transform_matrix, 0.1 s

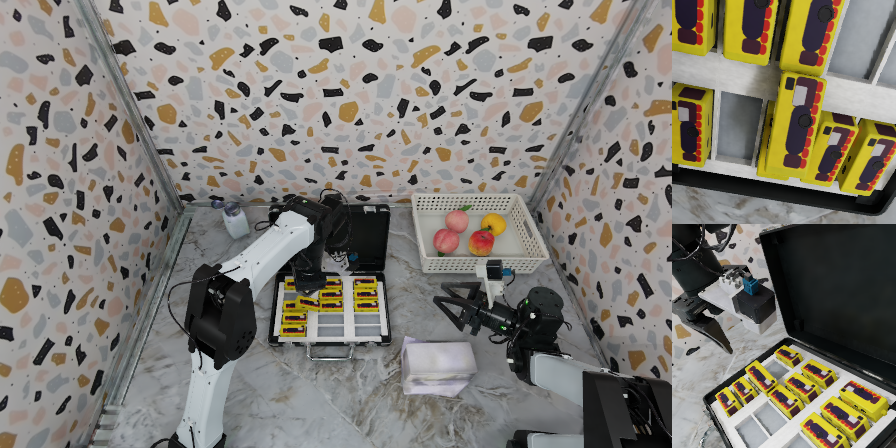R 298 -180 188, 51 86 -5, 78 -48 -40, 59. L 362 121 125, 4 13 -99, -97 -22 -7, 49. Camera -126 47 873, 67 0 -74, 1 -100 0
right matrix: 0.369 0.780 0.506 0.298 -0.159 -0.483 0.861 -0.180 0.916 -0.398 -0.054 0.188; gripper: 0.059
left matrix: 0.226 -0.973 0.043 0.362 -0.967 -0.219 0.130 0.121 -0.117 -0.071 -0.991 0.125; gripper: 0.049

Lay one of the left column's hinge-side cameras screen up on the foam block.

right matrix: 0.368 0.780 0.506 0.298 -0.159 -0.483 0.861 -0.180 0.916 -0.398 -0.054 0.188; gripper: 0.060
left matrix: 0.054 -0.999 0.002 0.356 -0.965 -0.052 0.256 0.131 -0.255 -0.016 -0.967 0.106; gripper: 0.047
